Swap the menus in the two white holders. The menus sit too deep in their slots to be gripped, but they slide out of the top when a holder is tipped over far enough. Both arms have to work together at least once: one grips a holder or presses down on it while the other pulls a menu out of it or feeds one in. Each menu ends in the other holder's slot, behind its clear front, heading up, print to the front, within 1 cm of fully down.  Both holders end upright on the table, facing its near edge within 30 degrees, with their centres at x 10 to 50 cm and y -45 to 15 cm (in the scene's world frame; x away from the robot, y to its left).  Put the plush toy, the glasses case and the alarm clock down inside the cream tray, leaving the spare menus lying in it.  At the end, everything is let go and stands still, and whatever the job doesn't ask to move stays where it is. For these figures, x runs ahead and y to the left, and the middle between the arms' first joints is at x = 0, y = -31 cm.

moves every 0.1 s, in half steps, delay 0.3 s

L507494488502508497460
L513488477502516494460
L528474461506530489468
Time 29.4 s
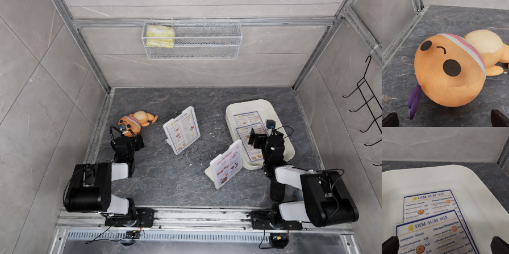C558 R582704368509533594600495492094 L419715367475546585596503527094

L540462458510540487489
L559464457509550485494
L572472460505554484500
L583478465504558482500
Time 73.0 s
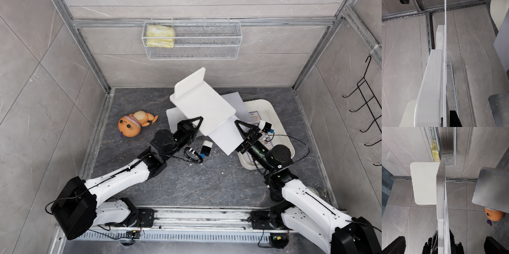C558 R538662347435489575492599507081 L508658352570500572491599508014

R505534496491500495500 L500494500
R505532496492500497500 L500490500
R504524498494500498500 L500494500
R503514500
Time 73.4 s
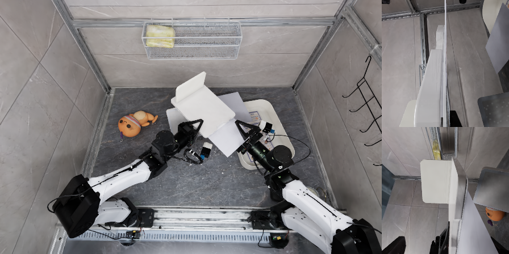C558 R538661346435489575492599508081 L509663353570504571491599504014

R503504500
hold
hold
hold
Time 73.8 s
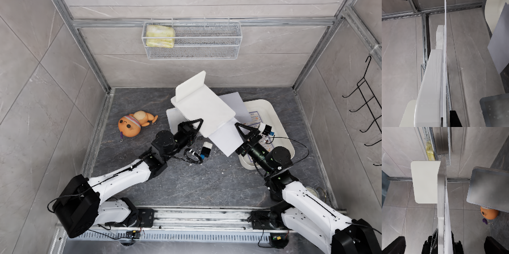C558 R539665346435492576494600505081 L509662353570502571492600505014

hold
hold
R500500500500500500460
R500500500500500500460
R500500500500500500460
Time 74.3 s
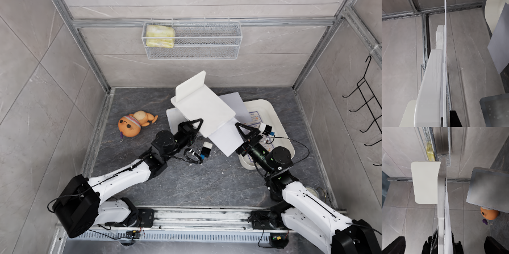C558 R539665346436492576494600505081 L509662353570502571492600505014

R500500500500500500460
R500500500500500500469
R500500500500500500493
hold
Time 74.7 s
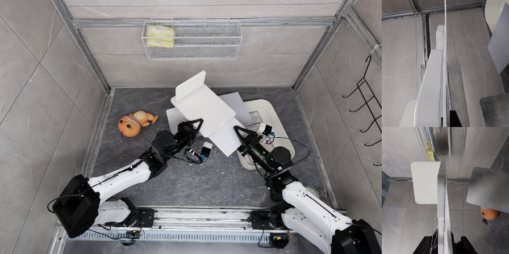C558 R539665346436492576494600505020 L509662353570502571492600505014

hold
hold
R504502495 L498498503
R507502491 L495498506
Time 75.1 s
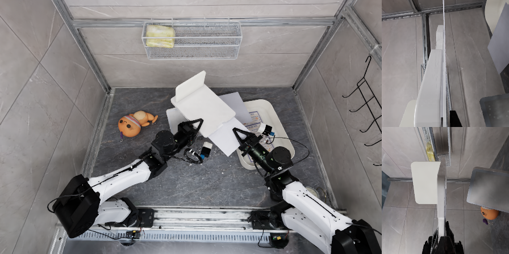C558 R539665346436492576493600504000 L509662353570502571492600505014

R516504479 L489498514
R525506471 L481496521
R531506461 L475494529
R536508454 L475494532
R538508448 L476494534
R537510445 L476496534
